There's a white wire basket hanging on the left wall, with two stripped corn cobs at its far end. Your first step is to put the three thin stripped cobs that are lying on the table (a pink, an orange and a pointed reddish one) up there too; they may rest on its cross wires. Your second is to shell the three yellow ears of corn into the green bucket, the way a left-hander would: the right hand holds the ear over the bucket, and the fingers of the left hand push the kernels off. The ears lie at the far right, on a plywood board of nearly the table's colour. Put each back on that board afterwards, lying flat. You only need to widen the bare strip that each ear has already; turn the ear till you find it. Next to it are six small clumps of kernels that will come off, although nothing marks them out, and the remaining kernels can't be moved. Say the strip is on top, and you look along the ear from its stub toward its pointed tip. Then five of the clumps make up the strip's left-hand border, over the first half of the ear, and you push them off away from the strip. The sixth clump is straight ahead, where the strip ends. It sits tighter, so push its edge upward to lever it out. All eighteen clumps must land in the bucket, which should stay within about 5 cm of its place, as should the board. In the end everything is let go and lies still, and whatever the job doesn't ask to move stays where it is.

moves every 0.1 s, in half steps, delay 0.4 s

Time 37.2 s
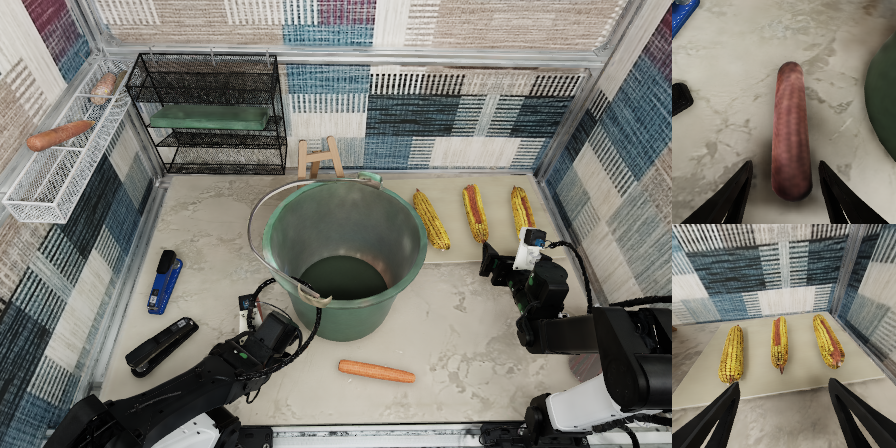C552 R600694388501523597600506497094 L458719339482579558596503526066

L505494513
L504494511
L504494511
L503494509504500499492
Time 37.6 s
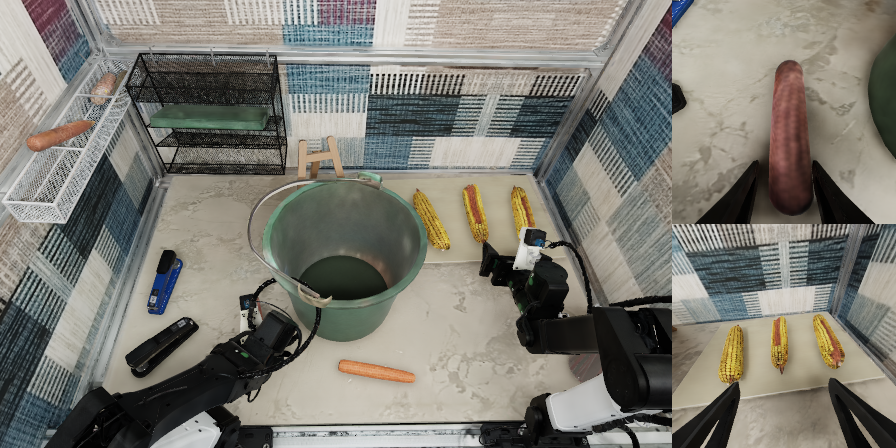C552 R600694388501523597600506497094 L458720340482579559597503526053

L501494508504500499492
L500496506502500499495
L501496504
hold
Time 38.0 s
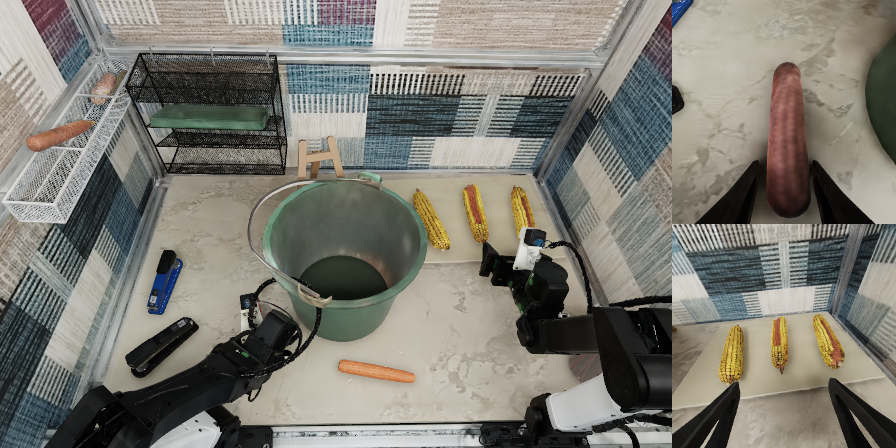C552 R600694388501523597600506497094 L459720340482579559597502526051

hold
L503498501502500499460
L503498501502500499460
L501498502500500500467
